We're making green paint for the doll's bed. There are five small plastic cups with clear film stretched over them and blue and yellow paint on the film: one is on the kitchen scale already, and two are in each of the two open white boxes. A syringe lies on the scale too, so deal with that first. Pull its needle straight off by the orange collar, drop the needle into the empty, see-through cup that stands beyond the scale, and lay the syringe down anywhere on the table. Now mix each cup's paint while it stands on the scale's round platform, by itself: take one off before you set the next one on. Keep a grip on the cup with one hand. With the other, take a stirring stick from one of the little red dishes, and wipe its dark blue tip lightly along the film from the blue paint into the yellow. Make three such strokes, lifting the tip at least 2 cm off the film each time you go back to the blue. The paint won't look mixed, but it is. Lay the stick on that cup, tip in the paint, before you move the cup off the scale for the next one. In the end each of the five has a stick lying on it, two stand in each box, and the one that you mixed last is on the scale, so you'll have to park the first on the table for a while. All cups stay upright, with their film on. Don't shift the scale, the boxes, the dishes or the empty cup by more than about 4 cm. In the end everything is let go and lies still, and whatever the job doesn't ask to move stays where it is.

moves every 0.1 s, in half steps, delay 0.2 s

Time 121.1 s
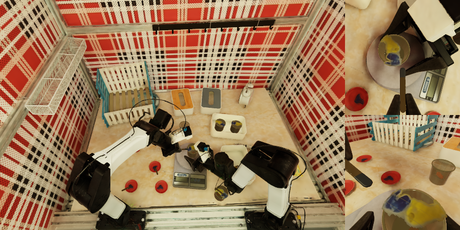C552 R517706352428524566567499574073 L504689345557582508526492404005

R500496500
hold
hold
hold
hold
hold
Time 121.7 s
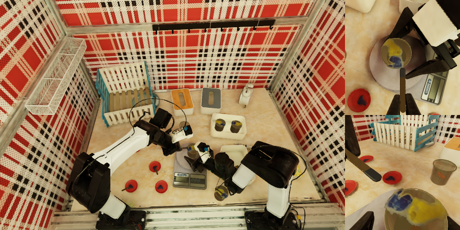C552 R517705352428524565567500574073 L505689346557581510526493404005

hold
hold
R500502500500500500481 L502512502496500502496
R500502500500500500481 L504524504492500504496
R500502500500500500483 L502538504488500505496
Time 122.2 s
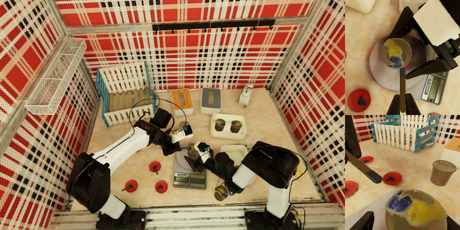C552 R517705352428524565567500574069 L505688346557581510526493404005

R500502500500500500492 L500550500484500509496
R500504500500500500495 L498548498486500507496
R500506500 L498542498488500507496
R500506500 L508528502492502504496
R500508500498500500506 L516520509494502504496
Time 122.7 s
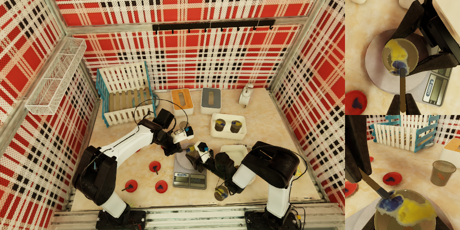C552 R517705352428523565567500574052 L505694347555584505526489404005

R502510500 L529512515496506502496
R500510500 L537512518496506502496
R500510498 L533514516496506502496
R500510498 L527516511496506502496
R500510498 L514492503502504498496
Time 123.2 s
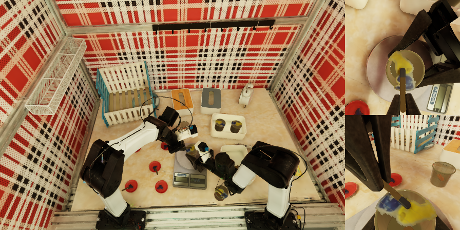C552 R517704352428522565567500574052 L510695350554584503523488403005

R500506500 L504466498508502494496
R500506500 L487448487512498493496
R500506500 L473432479517496489496
R500506498 L457464468508494494496
R500506498 L450512464496492502496
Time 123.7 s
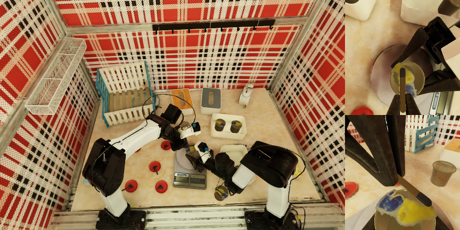C552 R517705352427522565567500574052 L513690351557582506522492403005

R500506500 L457560474482492509496
R500506500 L465580484475494513496
R500504500 L478570493479496511496
R500504500 L484566493479498511496
R500504500 L494548496486500507496
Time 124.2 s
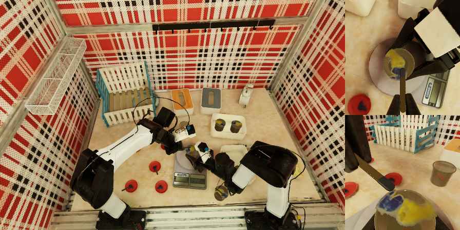C552 R517705352427522565567500574052 L507690347557582508524492403005

R500504498 L504534502490500506496
R500504498 L517524511494504504496
R500504500 L531514520496506502496
R500504500 L533512522
R500504500 L531512514496506502496
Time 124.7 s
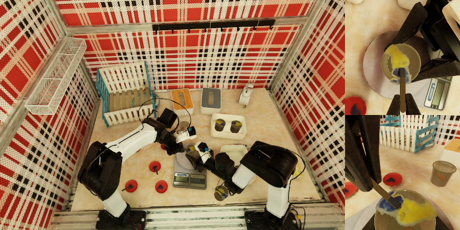C552 R517705352427522565567500574052 L509695350554584503524488404005

R500504500 L516490503502504498496
R500504500 L504466496508502494496
R500504500 L485450485512498493496
R500504500 L471434477515496489496
R500504500 L455468468506494494496
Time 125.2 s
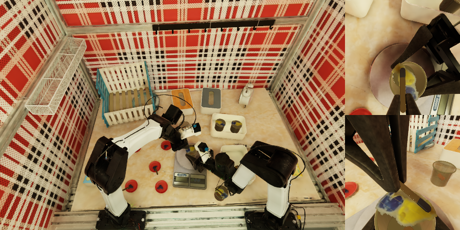C552 R517705352427522565567500574052 L513693352556583504522490403005

R500504500 L450514464494492502496
R500504498 L455560474482494509496
R500504498 L467580482475494513496
R502504498 L481570489479496511496
R502504500 L486566489479498511496
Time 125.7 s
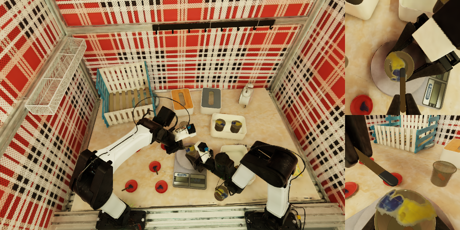C552 R517705352427522565567500574052 L508688347558581509524494403005

R502504500 L494550496486500507496
R502504498 L504534502490500506496
L517524511492504504496
L533514520496506500496
L533510522
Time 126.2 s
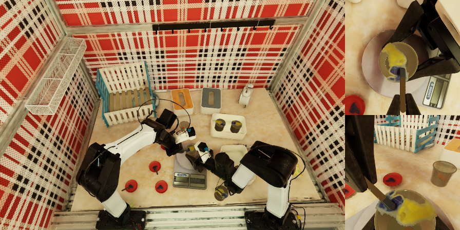C552 R517705352427522565567500574052 L507696347554584503525488404005

L529512511496506500496
L518498503500504498496
L508482498504502496496
L504484494
L504486494
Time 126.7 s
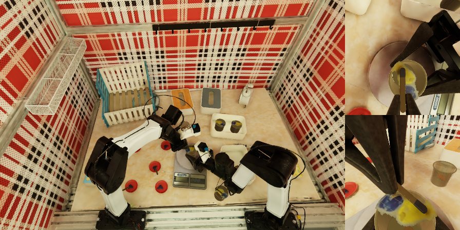C552 R517705352427522565567500574052 L512695352554584503522489403005

L504488496
L502492498
L500492498
L500492498
L500492498
L500492498
L500494498
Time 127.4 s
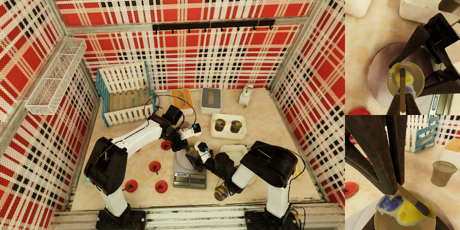C552 R517705352427522565567500574052 L513694351555583503522489403005

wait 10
L498510496496502502496
L498518494494502504496
L498522494494502504496
L498526494492502504496
L498526494492502504514
L498526494492502504506
L498522494494502504512
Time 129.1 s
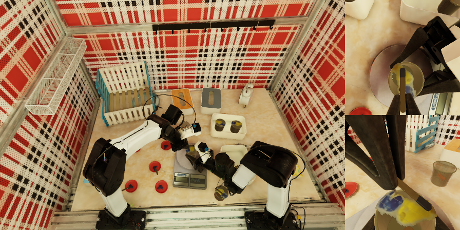C552 R517705352427522565567500575052 L513693351556583504522490403006

L498520494494502504506
L498512494496502502505
L498504494
R500500500500500500514 L498490494502502498500
L496474492506502496500
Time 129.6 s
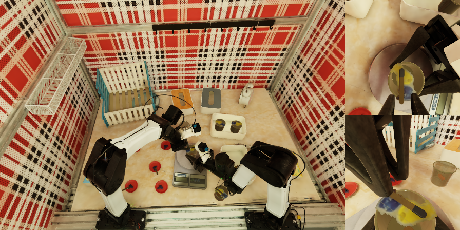C552 R517705352427522565567500575052 L513694351555583504522490403019

R498496502502500500509 L492462490504494498500
R489470512510500508500 L487450487500488500500
R487464511512500509519 L457448486500454498500
R489464512512500509519 L429448487504422496500
R498494504494500492510 L397460479508394496500
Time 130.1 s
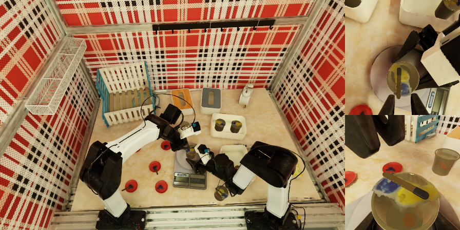C552 R519710350429530564567501575069 L512689350557582507525491404019

R508526496477500473500 L383468480512376497500
R523544481456500450500 L379488482514370497500
R538554468443500435500 L373502480514366499500
R548546456434500423500 L379518486518366497505
R561548447426500414500 L380528488520364497505
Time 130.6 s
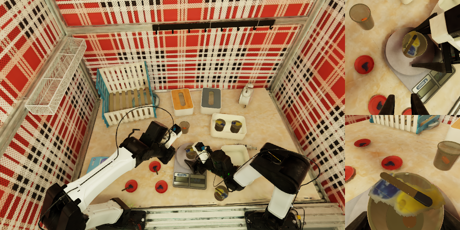C552 R518710351433543560567501574083 L494683339544580541574494433019

R561534447426500414500 L396550493522364493500
R561516449428498416500 L408564496525366489500
R550500460437498427500 L432586499523372487500
R544502466445498433500 L450602502521378487500
R521506483462498454489 L466590500512418503500
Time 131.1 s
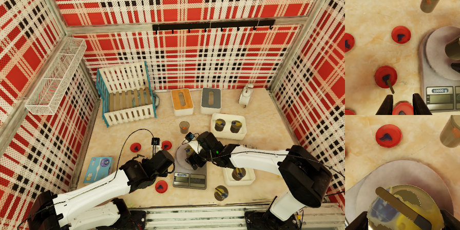C552 R519707350456582538568502574083 L481694332507577564600494497023

R496494506481498473489 L478572499505458516500
R496492506493498486494 L484530505505482512500
R500494502496498492500 L488508507508492510500
R508500492496496492500 L488492509510494506500
R508502494498496494500 L486492509510496508500
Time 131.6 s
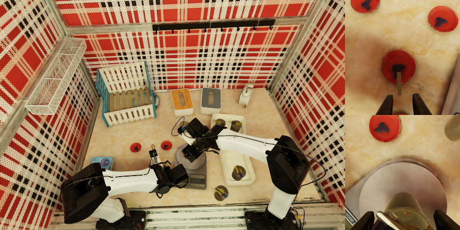C552 R518705352472593523568502573073 L478712330480578559594499533023

R504500496500496494500 L486492509510496510500
L484492509510498510500
L486494507508498510500
L488494505506498508500
L490498502502500506500
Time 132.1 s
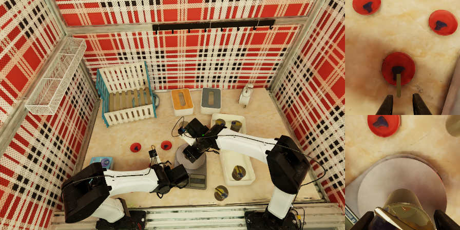C552 R519705351474594522568501573073 L478711330479576561594498534023

L492498500
L496500498
hold
hold
hold
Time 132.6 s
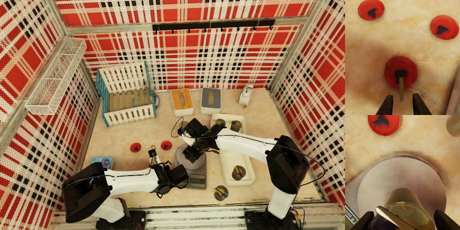C552 R519705351475594522567500574073 L477711331476574562594500535023

hold
R500498502500502502485
R500498502500502502485
R500498500500502502481
R500498500500500502488
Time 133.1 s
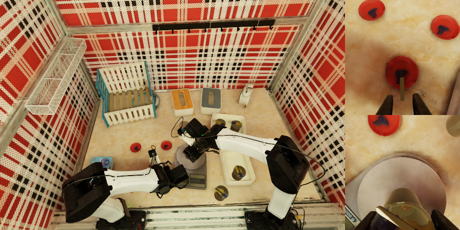C552 R519705351475594522567500574062 L476711331476574562594501535023

R504486496498500500494
R508474492496500496495
R526454491494510496495
R542438492496520496495
R584436494498540498505
